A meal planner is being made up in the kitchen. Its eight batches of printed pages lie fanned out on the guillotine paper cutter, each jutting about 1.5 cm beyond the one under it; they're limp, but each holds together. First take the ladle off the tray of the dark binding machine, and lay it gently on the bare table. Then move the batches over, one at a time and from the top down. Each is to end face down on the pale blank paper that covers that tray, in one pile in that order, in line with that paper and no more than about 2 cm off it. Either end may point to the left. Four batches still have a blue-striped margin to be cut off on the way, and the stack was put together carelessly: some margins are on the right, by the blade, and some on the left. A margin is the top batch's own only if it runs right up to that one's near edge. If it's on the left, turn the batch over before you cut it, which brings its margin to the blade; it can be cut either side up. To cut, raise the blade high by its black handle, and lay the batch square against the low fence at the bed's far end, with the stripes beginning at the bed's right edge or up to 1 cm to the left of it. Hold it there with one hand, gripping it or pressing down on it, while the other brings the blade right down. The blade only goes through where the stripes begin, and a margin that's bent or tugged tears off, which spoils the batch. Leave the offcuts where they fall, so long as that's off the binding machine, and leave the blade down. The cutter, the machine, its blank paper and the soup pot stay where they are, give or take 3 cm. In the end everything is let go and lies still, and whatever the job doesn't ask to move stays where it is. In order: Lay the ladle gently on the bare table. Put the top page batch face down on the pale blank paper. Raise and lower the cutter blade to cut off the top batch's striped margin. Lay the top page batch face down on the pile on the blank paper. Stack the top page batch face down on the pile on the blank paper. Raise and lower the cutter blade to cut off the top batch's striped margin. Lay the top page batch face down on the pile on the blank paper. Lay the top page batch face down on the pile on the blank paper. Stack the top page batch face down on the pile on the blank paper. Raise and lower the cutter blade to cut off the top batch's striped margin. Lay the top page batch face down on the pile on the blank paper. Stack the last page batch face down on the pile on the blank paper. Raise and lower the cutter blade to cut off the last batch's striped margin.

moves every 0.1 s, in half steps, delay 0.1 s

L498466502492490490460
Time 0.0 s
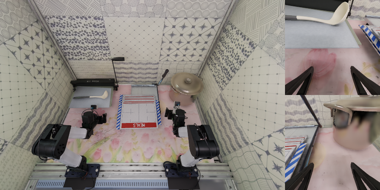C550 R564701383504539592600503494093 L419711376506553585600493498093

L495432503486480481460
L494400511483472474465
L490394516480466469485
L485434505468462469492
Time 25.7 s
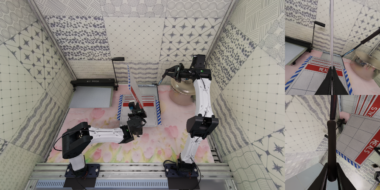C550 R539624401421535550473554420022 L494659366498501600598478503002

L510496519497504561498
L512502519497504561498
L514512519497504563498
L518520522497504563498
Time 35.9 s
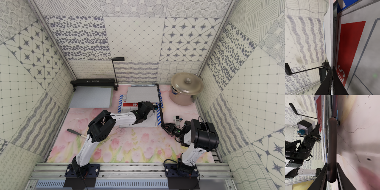C550 R539710352420524555528596498022 L504700397499539592503592461002

R504512499502504492500
R504510499499504494500
R504510499
R504508499
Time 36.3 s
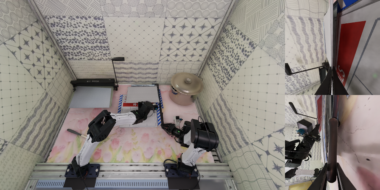C550 R539711352421525556530595499022 L504700397499539592503592461002

R504506499
R502506498
R502504498
hold
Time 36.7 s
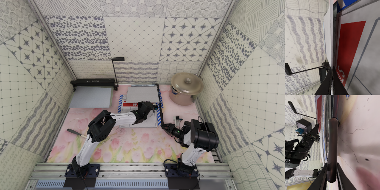C550 R539711352421526556531595500022 L504700397499539592503592461002

hold
hold
hold
hold
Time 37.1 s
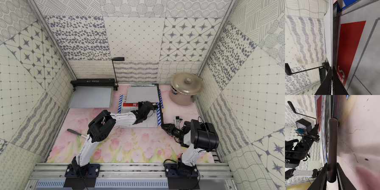C550 R539711352422526556532595500022 L504700397499539592503592461002

R500502498495500503514 L496472491514500501498
R500502498495500503510 L492444480528500502498
R498502498495500505505 L472424476535500499498
R498504498493500505500 L465406474537500498498
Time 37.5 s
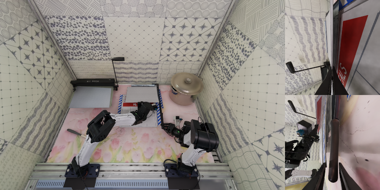C550 R539711352422527556533594501032 L502697395499533594500594467002

R498504498493500505500 L470416486530500494498
R505502495492500507500 L461418490528498494498
R509500494491500506500 L447428489524498495498
R512498492493500505500 L440440485521498498498
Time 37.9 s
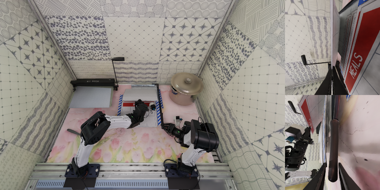C550 R540711352422527557532595499032 L497686392500521598501598479002

R510494492 L427444487519498498498
R508490491 L419450487519498496498
R508490491502494502500 L412460483517500495498
R503488495504492503500 L441470490513502495498
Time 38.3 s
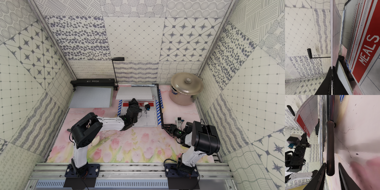C550 R543712350423528558532595495032 L483679390497514599500599486002

R499490496504492503500 L445474490511504494498
R495490497504492503500 L441476488511504494498
R494490499504494503500 L422482482509504496498
R496488501506494501500 L443484490509502496498
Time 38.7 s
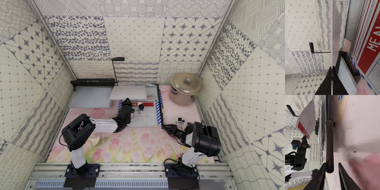C550 R543712350423529557531595495032 L472677388496511599501599489002

R498488502506494501500 L444482492507504495498
R497488504506496501500 L442488492507506495498
R498492502 L423494488505506497498
R498496500 L442492492507504497498
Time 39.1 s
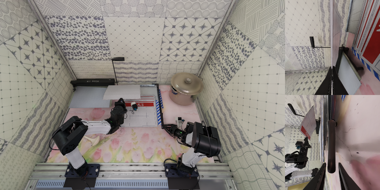C550 R543711350422527556531595497032 L460675387494509599502600491002

L446492495507506497498
L444496496504508499498
L429500495502508498498
L446498497504506499498
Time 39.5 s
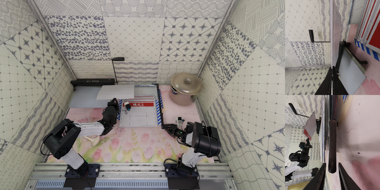C550 R543710350421527556531595498032 L448674387493508599502600492002

L452500496504508499498
L447506497502508500498
L433506496502508502498
L420500500504506501498
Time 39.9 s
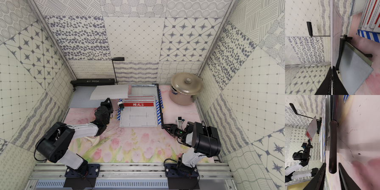C550 R543710350422526556531595499032 L437674387491508599502600492002

L427504497504508503498
L439506497502512502498
L441506498502512502498
L439504499504512503498
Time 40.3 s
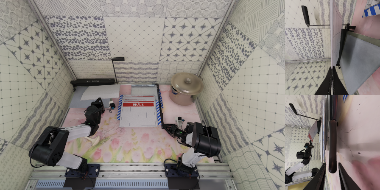C550 R543710350421526556531595498032 L422674388489508599502600492002

L449508498501512504498
L449510500501514504498
L446508503501514504498
L461506502502514502498
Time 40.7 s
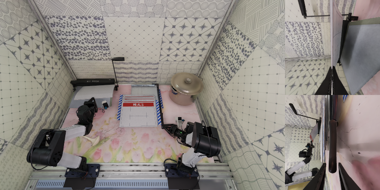C550 R543710350421526556531595498032 L409675389489509599500600491002

L462510506501514504498
L463514511499514504498
L461532518497514504498
L461544522496510501498
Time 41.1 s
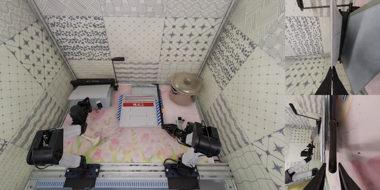C550 R543710350421526556531595498032 L399677389489510599499599490002

L487560516498512502498
L504564503500512500498
L513544497504510501498
L513546488502508500498
